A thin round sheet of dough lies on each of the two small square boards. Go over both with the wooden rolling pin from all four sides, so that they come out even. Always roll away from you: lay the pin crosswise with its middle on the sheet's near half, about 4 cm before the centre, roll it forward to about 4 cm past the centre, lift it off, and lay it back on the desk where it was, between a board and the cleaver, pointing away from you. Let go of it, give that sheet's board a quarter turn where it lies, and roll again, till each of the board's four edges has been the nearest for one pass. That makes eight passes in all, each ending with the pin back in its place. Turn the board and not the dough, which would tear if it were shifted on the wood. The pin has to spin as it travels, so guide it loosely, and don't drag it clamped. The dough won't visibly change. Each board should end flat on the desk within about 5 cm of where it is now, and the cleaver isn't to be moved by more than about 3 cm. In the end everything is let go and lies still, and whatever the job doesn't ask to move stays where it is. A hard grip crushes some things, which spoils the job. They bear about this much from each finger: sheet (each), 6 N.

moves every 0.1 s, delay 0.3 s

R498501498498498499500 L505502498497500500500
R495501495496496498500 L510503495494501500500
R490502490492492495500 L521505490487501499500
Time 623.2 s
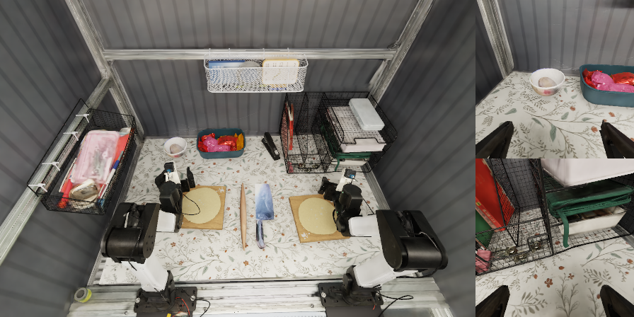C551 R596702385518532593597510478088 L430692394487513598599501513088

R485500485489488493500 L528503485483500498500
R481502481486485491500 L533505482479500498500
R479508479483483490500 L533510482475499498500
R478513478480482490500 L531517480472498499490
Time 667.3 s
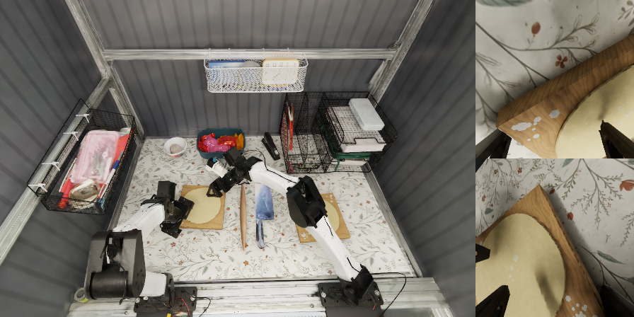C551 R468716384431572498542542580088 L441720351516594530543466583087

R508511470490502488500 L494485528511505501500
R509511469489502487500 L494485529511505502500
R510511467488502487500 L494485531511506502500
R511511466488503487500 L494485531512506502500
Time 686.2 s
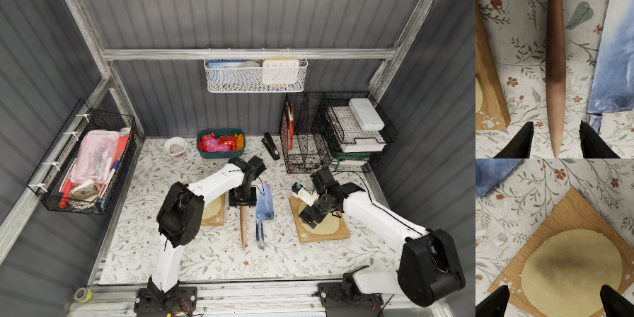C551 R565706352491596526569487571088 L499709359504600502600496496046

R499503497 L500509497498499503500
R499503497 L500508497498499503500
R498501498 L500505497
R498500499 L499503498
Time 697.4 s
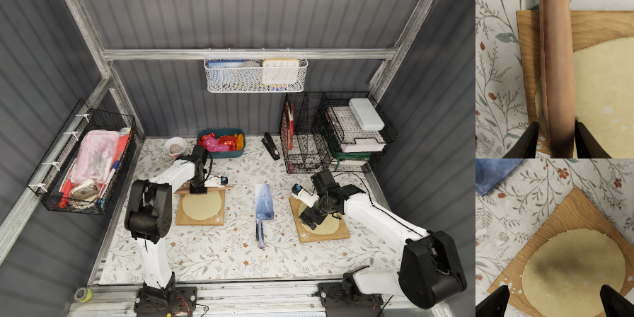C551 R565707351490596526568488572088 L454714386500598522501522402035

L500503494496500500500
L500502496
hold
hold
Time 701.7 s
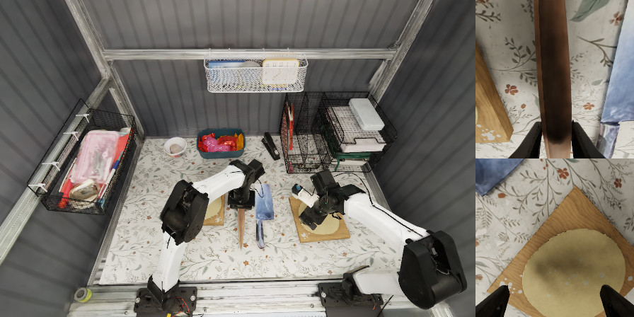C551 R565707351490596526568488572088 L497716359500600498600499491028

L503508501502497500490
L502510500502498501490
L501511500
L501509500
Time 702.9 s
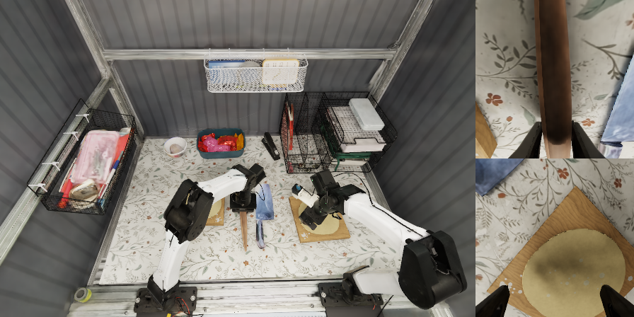C551 R565707351490596526568488572088 L498721359501600497600499497028

hold
hold
hold
hold
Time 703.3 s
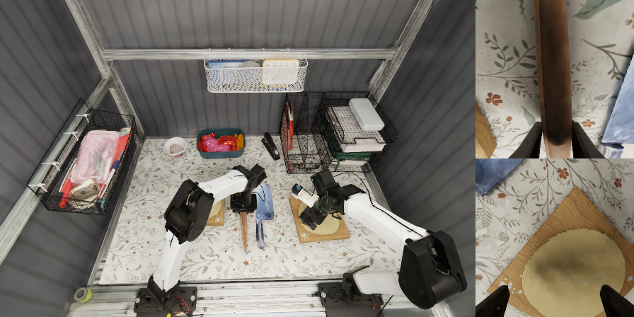C551 R565707351490596526568488572088 L499722358500600499600500497028

L500500501500500500518
L500500501500500500518
L500499501500500500513
hold
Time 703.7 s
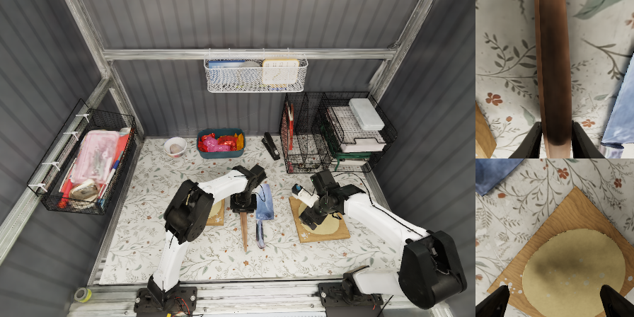C551 R565707351490596526568488572088 L499722358500600499600500497029

hold
hold
L500493500
L500488501
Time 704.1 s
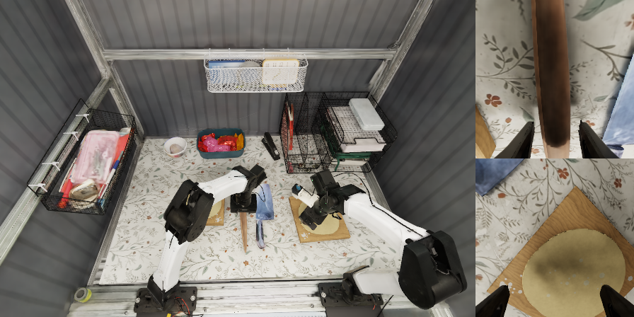C551 R565707351490596526568488572088 L499722359500600499600500497044

R499500501 L500475501
R497500501 L499463502501499499500
R483500507499499503500 L490455500502494497500
R470499514499498507500 L481451498503489496500
R471497514500499507500 L482460497503490496500
R465492519501499510500 L478474496502488496500
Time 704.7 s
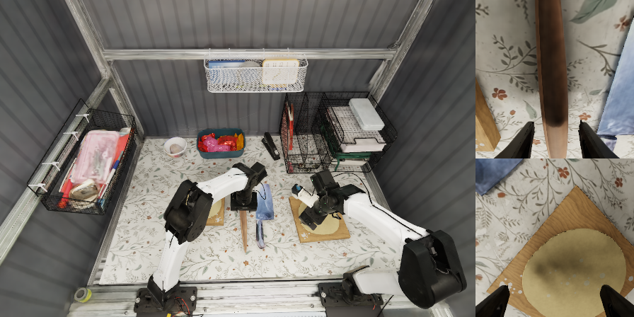C551 R565707351490596526568488572088 L499718359500600499600500497044

R460490520502499511500 L475489494500487497500
R452490523501498512500 L472495493500486496500
R462492518501498510500 L482492498501489496500
R463491518501499511500 L485489501504488493509
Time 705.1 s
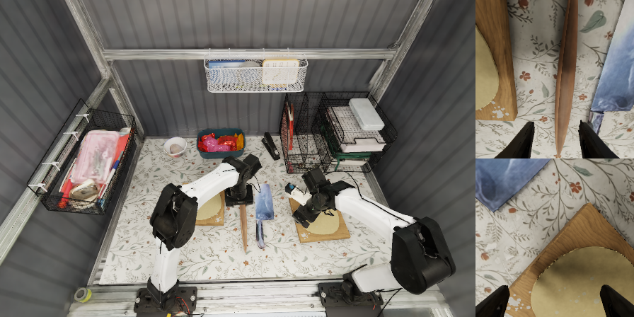C551 R558709354486596522567493574088 L494707358503600503600496507044

R460491518500499512500 L486491501505487492509
R452491521500497513500 L479494498504485492505
R461492517500498511500 L485493501503488493500
R461492516500498511500 L487492504504489493510
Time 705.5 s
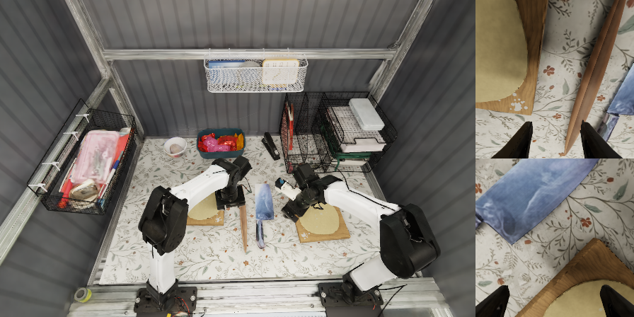C551 R547709359478595521566498575088 L486707356503600503598496519050

R459491517500498512500 L487494503504488492510
R451491520500497513500 L480495499504486492506
R461492516500498511500 L486494501504489493500
R460491515500498511500 L487493502505489493511
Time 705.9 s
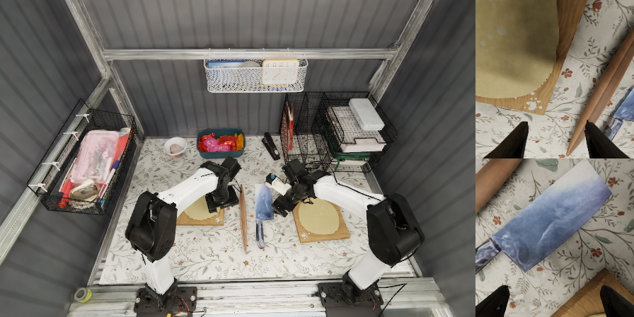C551 R537709363471594519565504576088 L479706356506600506595492531059

R458491516499498512500 L487494502505488492510
R450491520499497513500 L480496500504485492506
R460492515500497511500 L486494502504489493500
R461492513499497511500 L487493503505489493510
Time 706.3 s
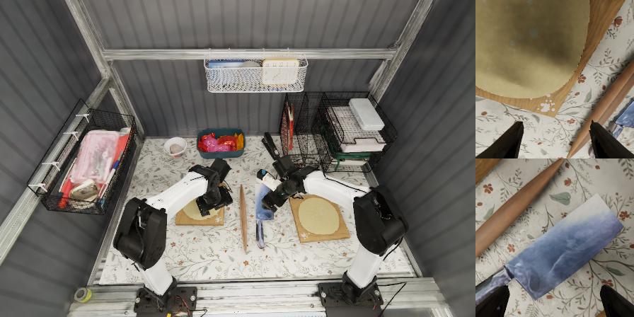C551 R526710368463591518563510577088 L473706355509599510590488541069

R459491514499497512500 L486495502505489493510
R450490519499496513500 L479496500504486492506
R461492513499497511500 L486495501504489493500
R460492512499497511500 L487494502504489493506
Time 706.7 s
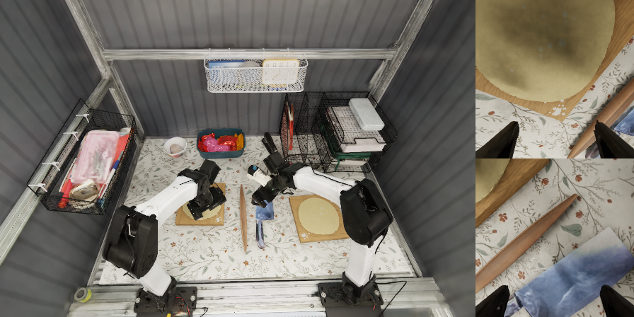C551 R516710373456588516560516578088 L467706354511598514584484552079

R459492513498497511500 L486495502505489493506
R450491518499496513500 L480496501505486492500
R461493512499496511500 L486495501504490494500
R462494509498496511500 L487496502505490493500
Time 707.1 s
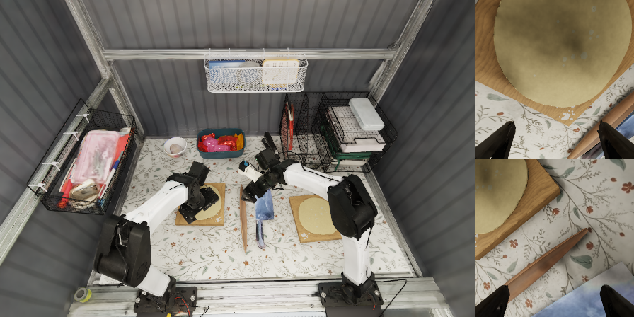C551 R505710378449585514557522579088 L461706353512598517576480562086

R459493511498496511500 L486499502505489493500
R451492517498496513500 L479502501505486493500
R462494510498496510500 L486499503505490494500
R465496506497496509500 L489500504505491494500
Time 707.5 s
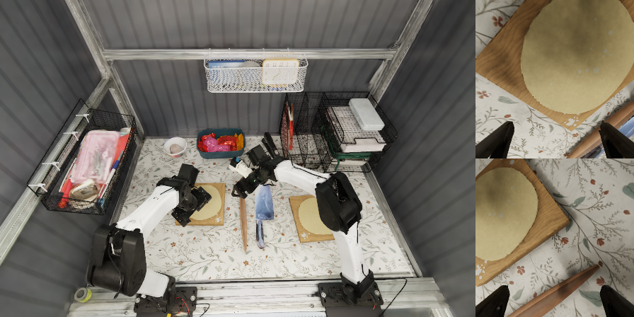C551 R495710382442581512553527580088 L455706352513597521567475570087

R468496506497497509500 L490502504505492494500
R466495508498497510500 L488504503505491494500
R469497505497497508500 L489503504505492494500
R473497503498497507500 L493501505506494495500
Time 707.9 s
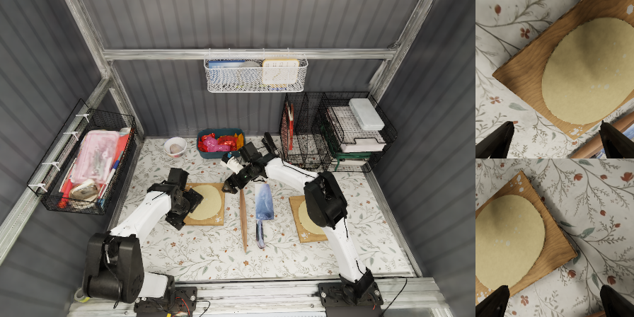C551 R484710387435576510549531581088 L448708352514596525557472577087

R478496502498497506500 L496499506506496495500
R482496500498497506500 L497498505505497496500
R484496500498497505500 L497498505505497496500
R484498500498497505500 L497498505504497496500
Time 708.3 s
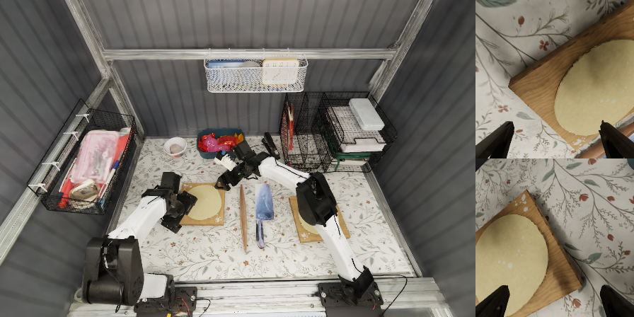C551 R476711391431572508546535581088 L444711351513595527550470581087

R484498499498497504500 L497499504504497496500
R484499498498497504500 L497499504504497496500
R485498498498497504500 L498499504504497497500
R488498497498497504500 L499498504504498497500
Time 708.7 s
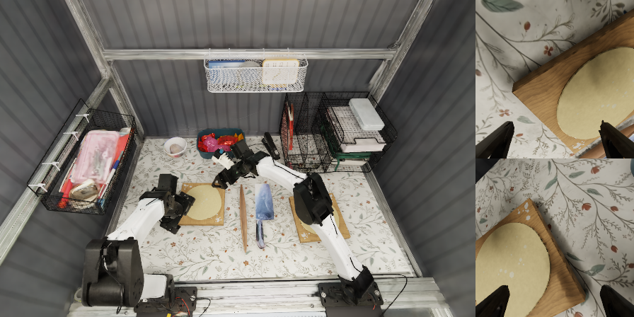C551 R473711392429570508545537582088 L442711351514595529547468583087

R491498496498498503500 L501496505504499497500
R493498496499498503500 L501496504504499497500
R493497496499498503500 L502496504504500497500
R493498496499498502500 L502496504503500497500
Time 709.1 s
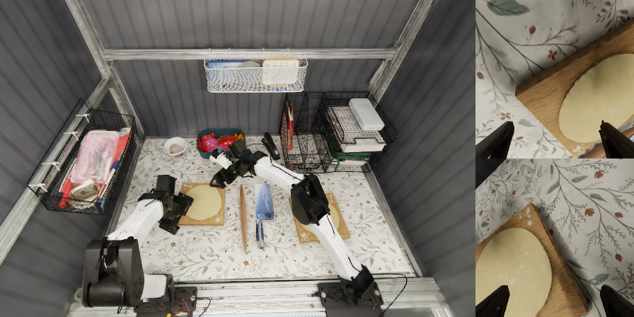C551 R471711393428569507544538582088 L441712351514595529544468584087

R493498496499498502500 L501496503503500498500
R494498497 L501498502
R495498498 L501498501
R498499499
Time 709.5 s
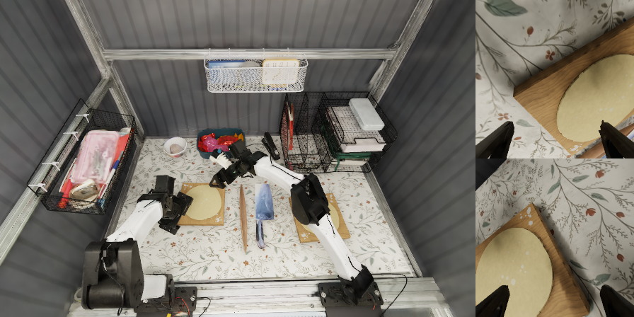C551 R471711393427568506543539582088 L441712352515594531543465583087

hold
hold
hold
R500504500 L500504500
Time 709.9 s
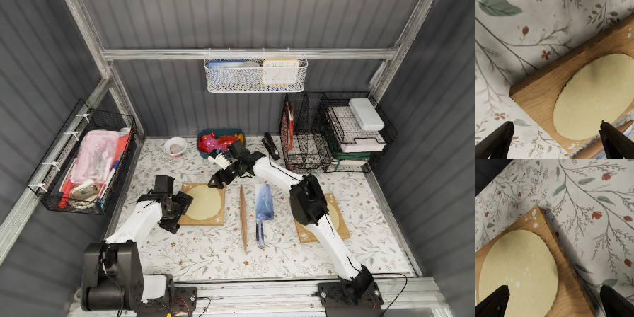C551 R469710392426567505541540582088 L442711352516593533543463583087

R500508499 L500508500
R500512498 L501512501
R499516497 L501513502
R499519496 L501514503
R499518497 L502515502
R499517497 L502515502
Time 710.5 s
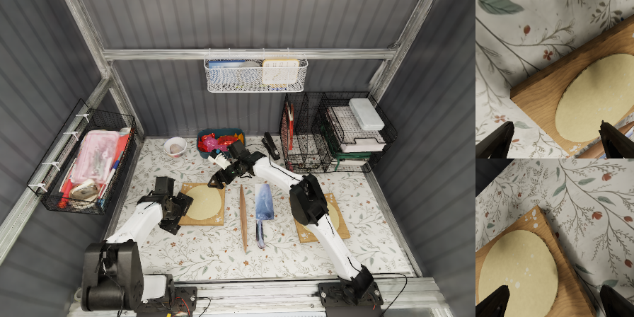C551 R469711392426567505541540582088 L442713352516593533543463582087

R499517498 L503515502
R500515498 L502512503
R499510495500500499500 L501507506
R499508492498499498500 L501503510
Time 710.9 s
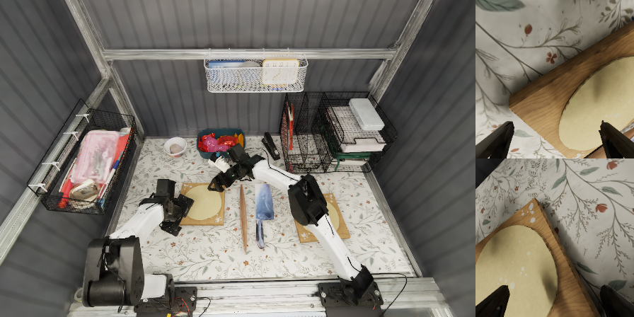C551 R469715390426567504541540582088 L442717352516593533543463583087

R500507488497498498500 L501501513501500501500
R501507486495498497500 L501498516
R502507485494498497500 L501495520504500501500
R502507486494498497500 L501495518503500500500
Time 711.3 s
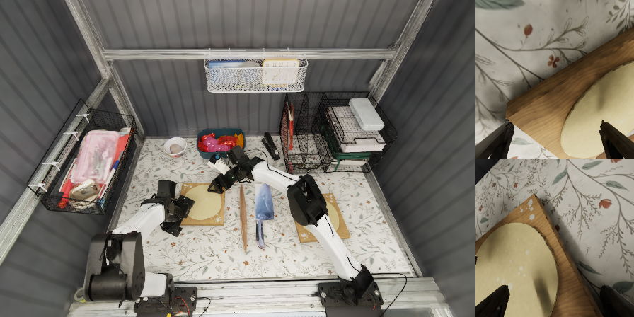C551 R468717389426568503541541582088 L442719352516593533542464583087

R503507482493499494500 L500495518504501501500
R505508479493499492500 L498493520505502501500
R505509477492500490500 L497492522506503501500
R506510474492501488500 L497491524507504501500
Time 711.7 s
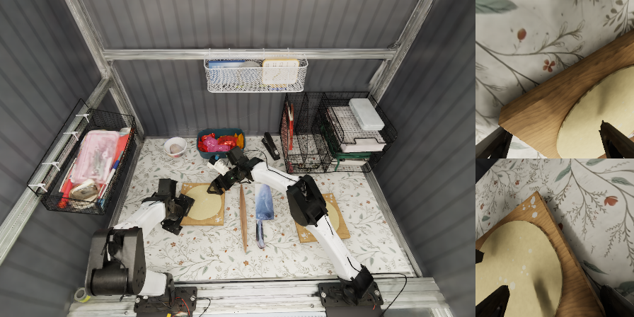C551 R468717388427568502541541582088 L442719354516593532542464583087

R506510472491501488500 L495490526508505501500
R506510469490501487500 L495489528509505501500
R507510468489502487500 L494489529509506502500
R507510467489502487500 L495489529509506502500
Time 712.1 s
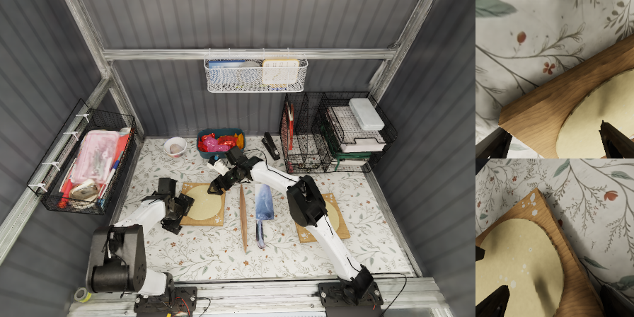C551 R468717387430571502543540581088 L441719354516594531542465584088

R507510467489502488500 L496489529509506502500
R508510465489502487500 L496489529510506501500
R509510464488502487500 L495489530510507501500
R510510462487502487500 L495489530510507501500
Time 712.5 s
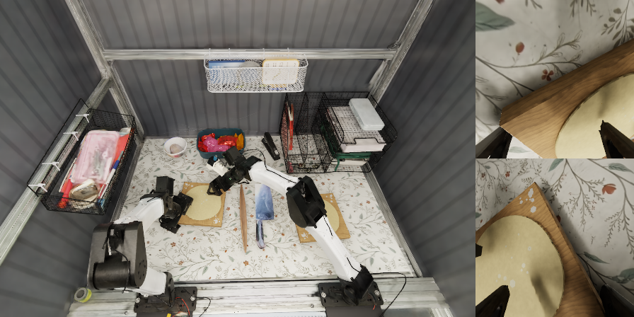C551 R469717387434575504548538579088 L440719355517594530544466583088

R510509461487502487500 L496489530510507501500
R511509460487502487500 L497489530510507501500
R510509459486502487500 L498489530510507501500
R511508459486502488500 L498489530510507500500
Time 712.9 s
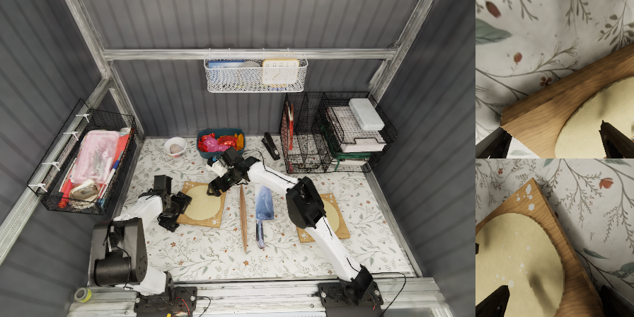C551 R469717386437578506553536577088 L438720356518594529546466582088

R510508459486502489500 L499489530510507500500
R509508458486502489500 L499489530510507500500
R509507458486502490500 L500490530509507500500
R508507458486501490500 L500490530509507499500
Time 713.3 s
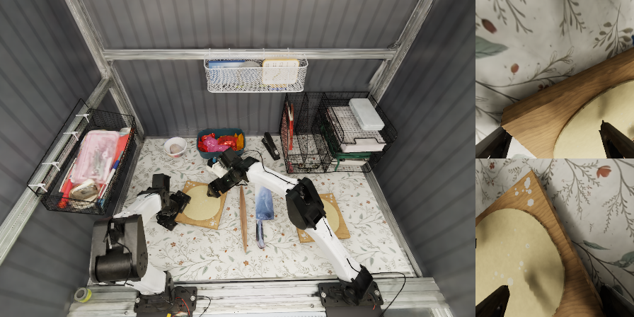C551 R470718384442581507558535574088 L437720358518594529549466580088

R508507457486501491500 L500490529509507499500
R507507457486501491500 L501490529510507499500
R506506457486501492500 L502491528510507499500
R505505458487500493500 L502491529510507499500
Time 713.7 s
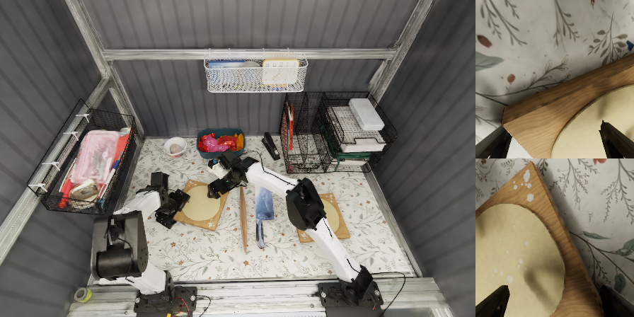C551 R471718382445583507562535570088 L436720359518594528551466579088

R504504459487500493500 L502491529510507499500
R503503459488500494500 L502492529509508499500
R502502459488500494500 L503492529509508499500
R501501460488500495500 L503492529509508499500
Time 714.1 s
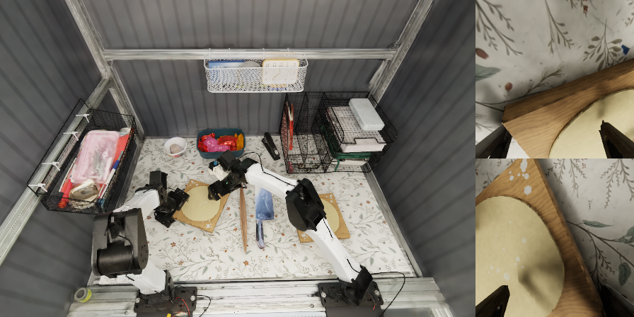C551 R473719380449586506566535566088 L435720361519594529554466577088

R500499461489500496500 L503492528509507499500
R499498461489500497500 L503492528509507499500
R499498461489499497500 L504492528509507499500
R498498462490499497500 L504493528509507499500
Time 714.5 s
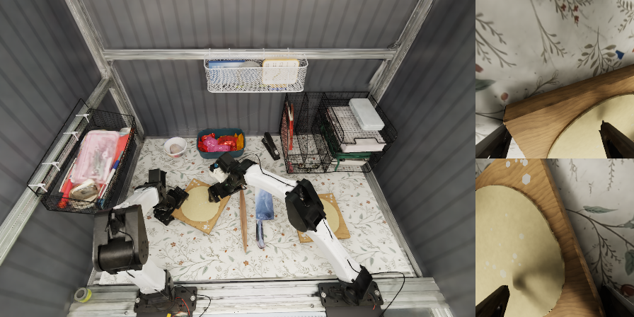C551 R473720378452588505570535562088 L433720363519594528556466575088

R498499462490499497500 L504493527509507499500
R498499461490499497500 L504493528509508499500
R497499461490499497500 L505493528509508499500
R497499461490500497500 L505493528509508499500
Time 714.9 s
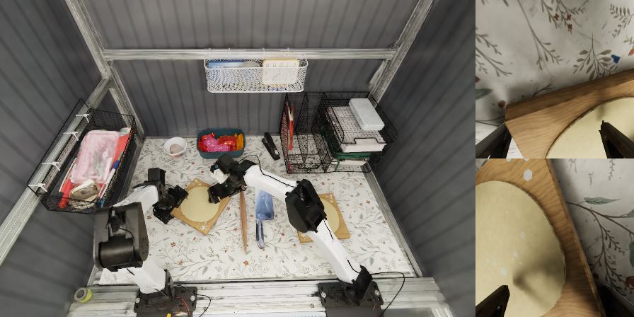C551 R474720376453588504573536559088 L433720364519594528558466574088

R496499462490500497500 L506493528509507499500
R496499461490499497500 L506493528509507498500
R496499462490499498500 L507494528509508498500
R496499462490499498500 L507494528509508498500
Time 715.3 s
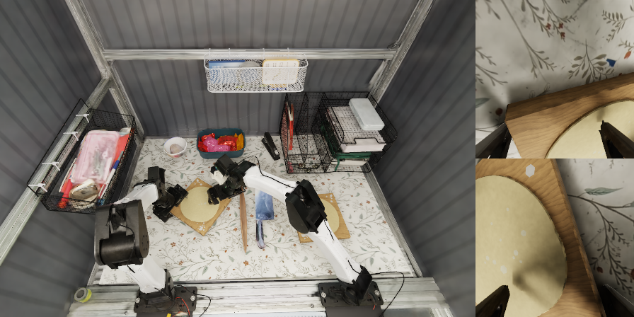C551 R474720374455589504575536556088 L432720366519594528561466572088

R498499467491498498500 L507494524508507498500
R500498472492497498500 L506494520507506498500
R502498476493497499500 L505494516506505498500
R503497480494497499500 L504494514505505498500
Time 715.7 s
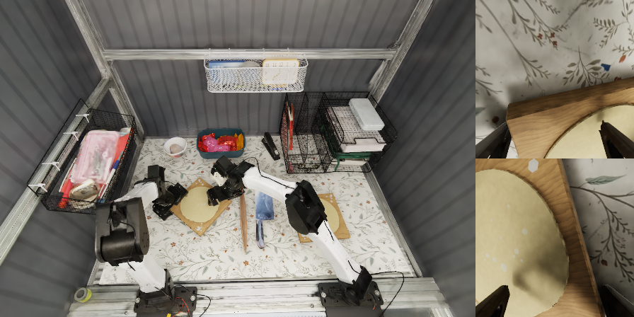C551 R474720372456590504578535552088 L431720368519594529563466570088

R505496483495497499500 L503495513505505498500
R506496485495497499500 L503495511504505498500
R508495488496497499500 L502495510503504498500
R509495490496497498500 L501495509503504499500
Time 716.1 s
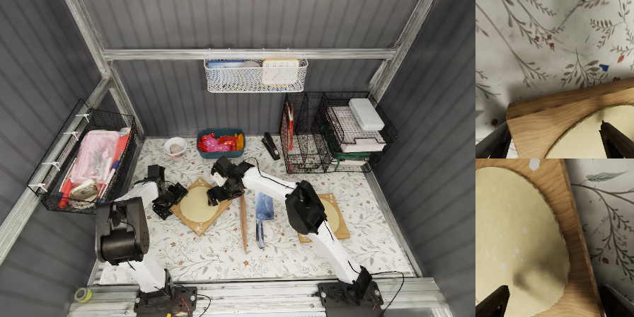C551 R474720372457590503578535552088 L431720368519594529564466568088

R510495493497497498500 L500495507502503499500
R511494496497497498500 L499496506502503500500
R511494495497498498500 L499496506502503500500
R510494496498498498500 L499496506
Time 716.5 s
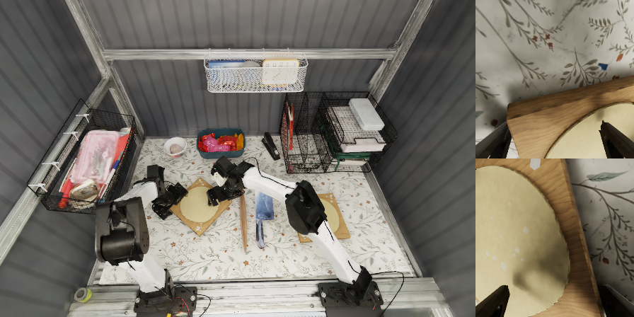C551 R474720372457590503577536552088 L431720368520594529565465567088

R507495496 L499496506
R507494497 L499496506
R507494497 L499496506
R507494497 L500496506
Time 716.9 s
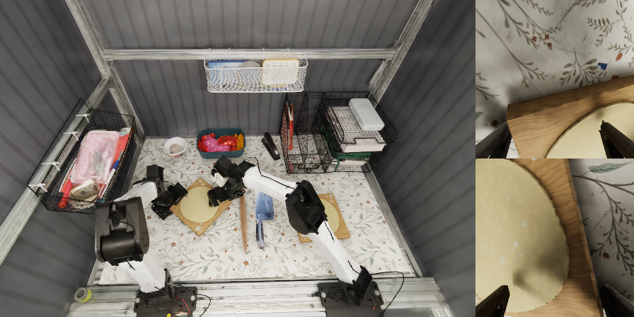C551 R475720371457590501577536553088 L431720368521593529565465567088

R506494497 L500497505
R505494497 L501499504
R504494498 L501500503
R503494499 L501501503
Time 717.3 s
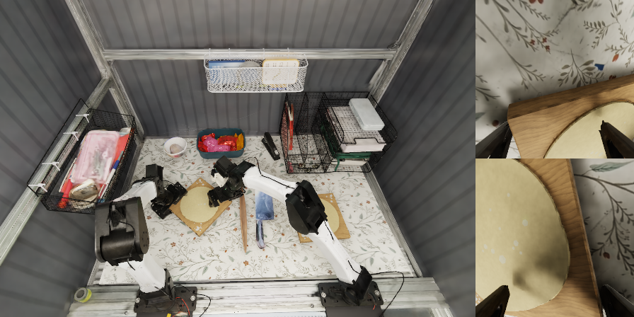C551 R475720371458591500576536554088 L431719368521593529566464566088

R501494501 L501501502
R499495502 L501501502
R498496503 L501501502
R498497504 L501501502
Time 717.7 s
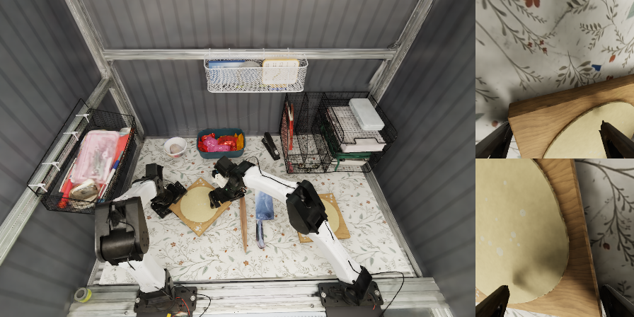C551 R477720369460591497577535554088 L431719369521593530567464565088

R498498504 L501501502
R498500504
R498501503
R499501503
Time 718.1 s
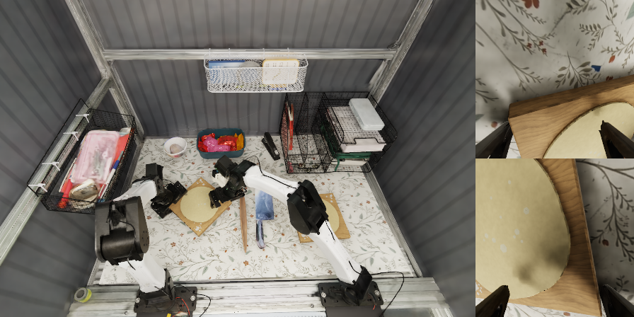C551 R477719369459591498577535554088 L431719369521593530567464565088

R499500502
hold
hold
hold
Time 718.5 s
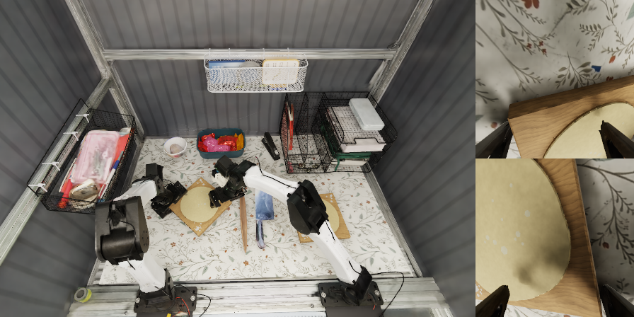C551 R477719369459591498576536554088 L431719369521593530567464565088

R500500501 L503500504
R499500501500500501500 L505500507
R499501501 L507500509501499499500
R499501501500499502500 L510498511
R498502500 L512497511
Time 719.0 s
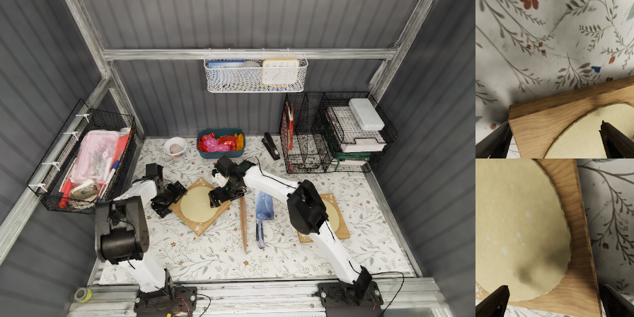C551 R477719369459591498576536554088 L431719370521593530567464565088

R498502500500497502500 L513498512502499498500
R497501499499497502500 L513498510502499497500
R495501493498497502500 L512498509502500497500
R493502489497498502500 L511498510502501497500
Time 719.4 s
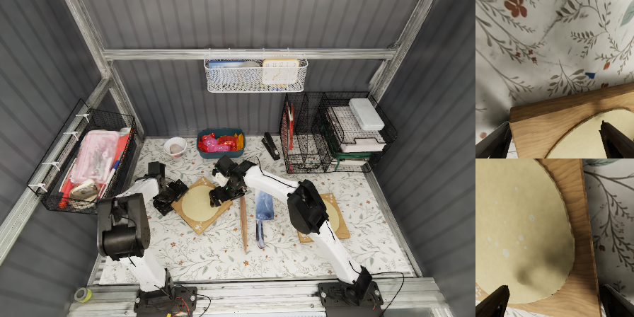C551 R477719370458591499577535554088 L432720372520593531567464565088

R492503486496499502500 L511498511503503497500
R492503484495501501500 L511498511503503497500
R490503480495501501500 L511498511503504497500
R489504477494501501500 L511499512503505497500
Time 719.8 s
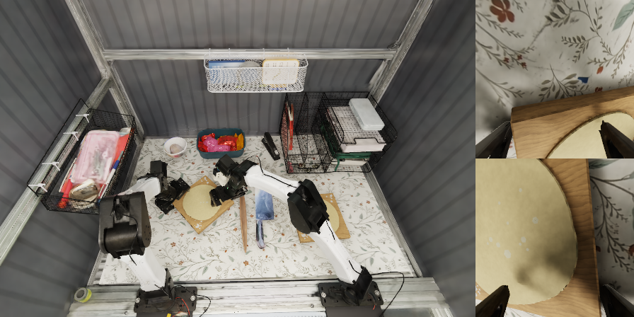C551 R477719371458591500577535554088 L432720375519593532567463565088

R488503475494501501500 L511499511503505498500
R487503475494500501500 L511499509503506498500
R486502474494500501500 L511499507502506498500
R485502474494500502500 L511500506501506498500
